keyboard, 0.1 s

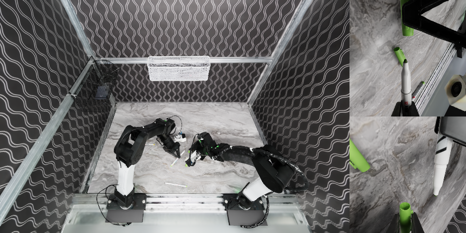R 100 839 411, -50 77 39, -58 -63 51, 13. L 15 821 365, 52 73 -45, 56 -69 -47, 9. Camera 899, 0 77 63, 100 1 0

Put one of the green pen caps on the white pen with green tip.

R> a1 s1 x13 L> x9
